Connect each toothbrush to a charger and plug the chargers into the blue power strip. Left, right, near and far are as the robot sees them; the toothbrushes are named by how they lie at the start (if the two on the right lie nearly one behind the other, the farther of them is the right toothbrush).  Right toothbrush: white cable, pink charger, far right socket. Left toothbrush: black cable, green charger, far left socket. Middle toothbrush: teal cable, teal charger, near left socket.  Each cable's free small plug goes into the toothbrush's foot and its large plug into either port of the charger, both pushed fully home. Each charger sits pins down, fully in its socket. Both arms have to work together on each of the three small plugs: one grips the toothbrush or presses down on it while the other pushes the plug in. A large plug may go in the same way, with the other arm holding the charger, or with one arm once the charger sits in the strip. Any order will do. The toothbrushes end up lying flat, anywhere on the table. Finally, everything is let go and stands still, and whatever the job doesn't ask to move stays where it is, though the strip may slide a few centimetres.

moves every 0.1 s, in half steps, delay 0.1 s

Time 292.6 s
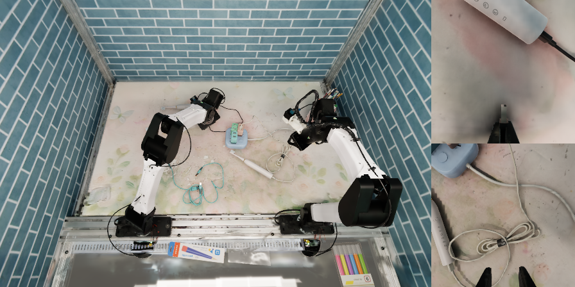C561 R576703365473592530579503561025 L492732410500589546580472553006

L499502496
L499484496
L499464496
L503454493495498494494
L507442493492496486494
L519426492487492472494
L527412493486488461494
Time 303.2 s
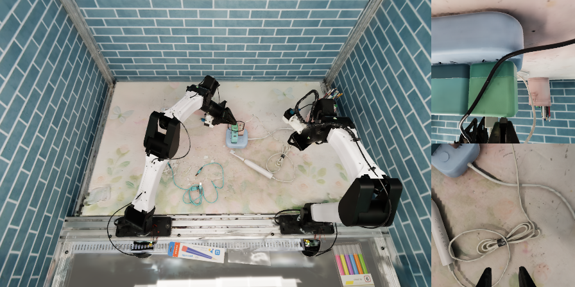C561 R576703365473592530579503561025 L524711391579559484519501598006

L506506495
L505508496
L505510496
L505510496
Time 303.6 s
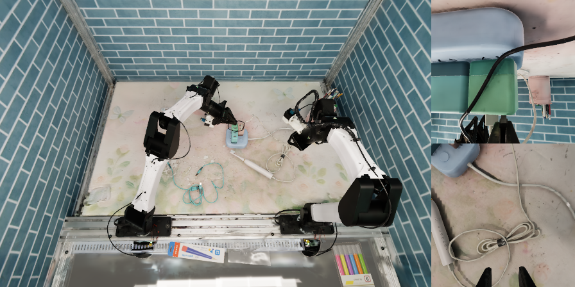C561 R576703365473592530579503561025 L524711391579558483520501598006

L505510496
L505510496
L503510498
L503510498
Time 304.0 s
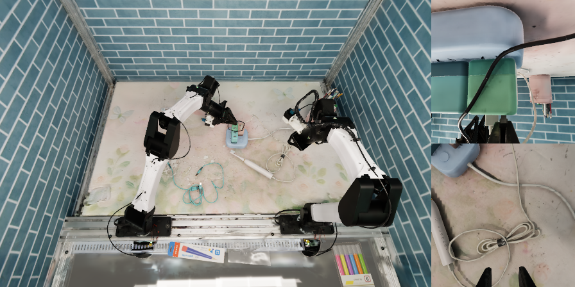C561 R576703365473592530579503561025 L524711391580557483520501598006

L500508497
L500508497
L499508498
L499508498
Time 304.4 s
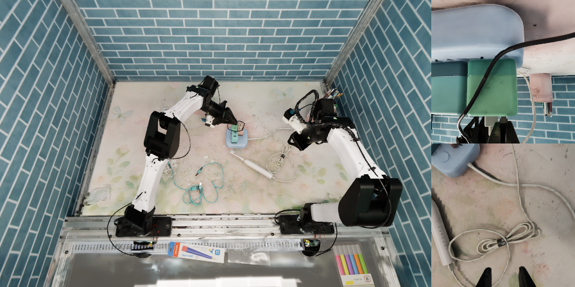C561 R576703365473592530579503561025 L524711391581556482521501598006

L497508500
L497508500
L497508500
L499508498
L497508500
L497506500
L494524499497498507494
L492542496495498511494
L481568491491496519494
L472590488487494527494
L465604486486494535494
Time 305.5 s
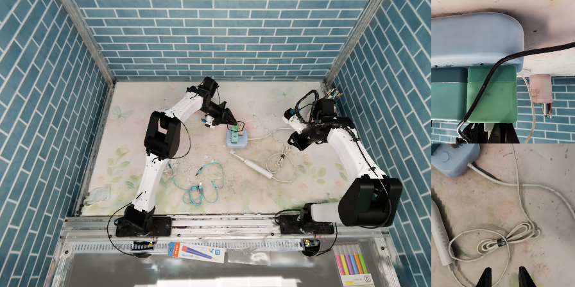C561 R576703365473592530579503561025 L524712391581556482521501598006

L465604486486494535494
L465602486486494535494
L465602486486492535494
L465602486486492535494
L476574490489494525494
L484548494494496516494
L493522497499498508494
L501498502503500500494
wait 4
L500500500502498503514
L500500500502498503511
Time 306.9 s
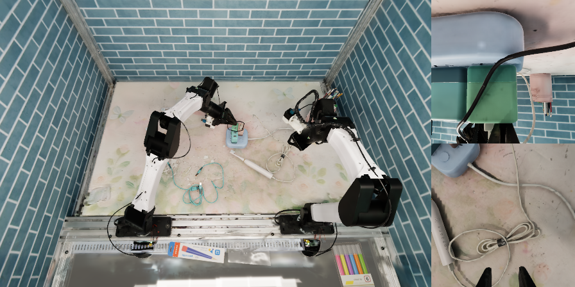C561 R576703365473592530579503561025 L524712391582555482521501598007

L500500500501498502508
L499496498
L498498497
L498498497
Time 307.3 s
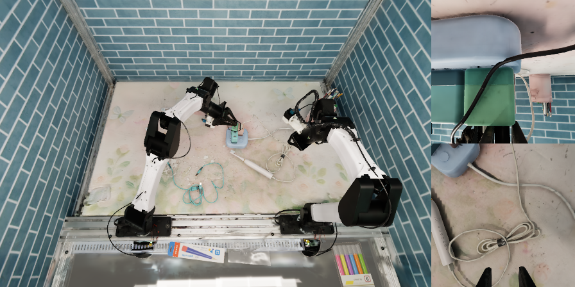C561 R576703365473592530579503561025 L524713392582555483521500598017

L498498497
L499496498
L487494499
L475492503
L460474506
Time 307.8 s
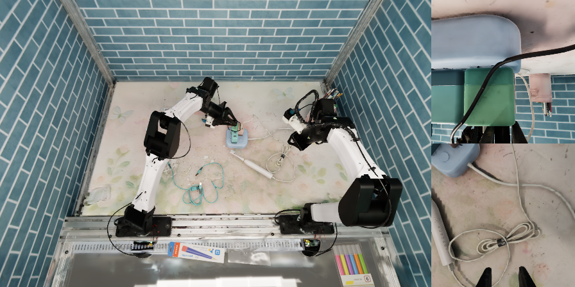C561 R576703365473592530579503561025 L524713392582555483521500598017

L450458506
L431428510
L420398518
L435392512509506499500
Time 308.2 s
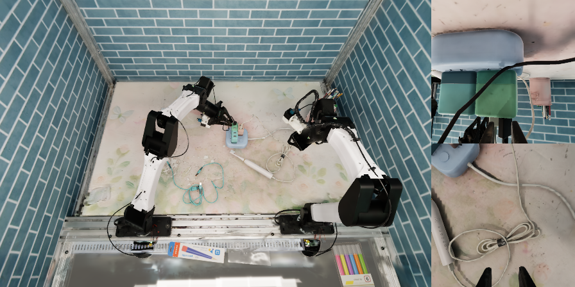C561 R576703365473592530579503561025 L518711392579558482520503598017

L454402501514512499500
L474438474519524506500
L484466460523532511500
L485474452529536513505
